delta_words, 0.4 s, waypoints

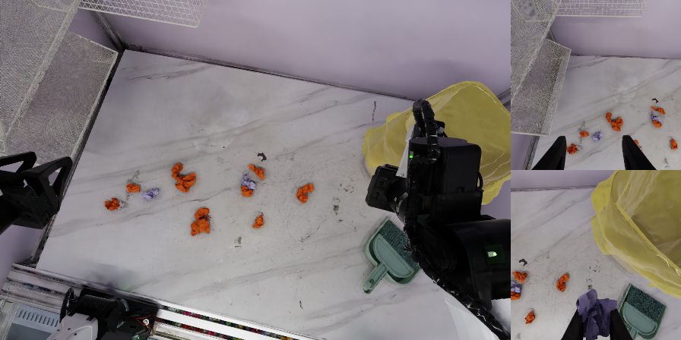R 243 494 117, 16 85 50, 96 -3 -27, 21. L -303 381 114, 13 59 79, 99 1 -16, 47. Camera 770, 0 97 26, 100 0 0

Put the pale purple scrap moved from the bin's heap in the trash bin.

R right 129 up 39 away 43 tipaway 4 cw 1 close 4 L right 0 tipaway 0 open 1
